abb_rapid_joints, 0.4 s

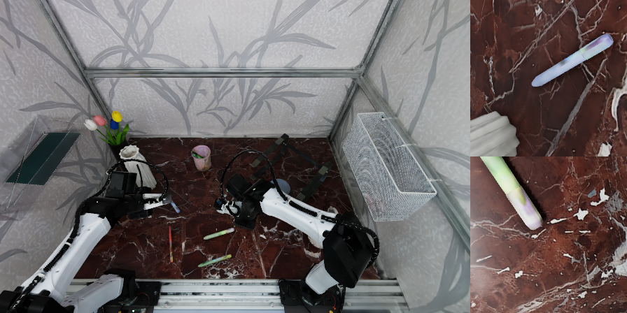R joints 45 89 67 -58 -1 -30, 215 -82 115, 11 15 -98, 96 -27 7, 48. L joints -7 60 47 -43 4 76, 273 256 152, 52 -15 -84, -85 -14 -51, 47. Camera -119 -54 885, 64 0 -77, 0 -100 0
T_ROB_R: MoveAbsJ [45.3,89.0,67.4,-57.9,-1.3,-30.3], vmax, fine, tool0;
T_ROB_R: g_MoveTo 47.5;
T_ROB_L: MoveAbsJ [-6.7,60.5,47.3,-42.7,4.4,75.9], vmax, fine, tool0;
T_ROB_L: g_MoveTo 46.9;

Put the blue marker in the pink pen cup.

T_ROB_R: MoveAbsJ [70.8,95.7,82.7,-73.0,3.8,-32.5], vmax, fine, tool0;
T_ROB_R: g_MoveTo 44.6;
T_ROB_L: MoveAbsJ [-21.7,75.1,62.9,-58.8,-12.4,96.0], vmax, fine, tool0;
T_ROB_L: g_MoveTo 44.8;
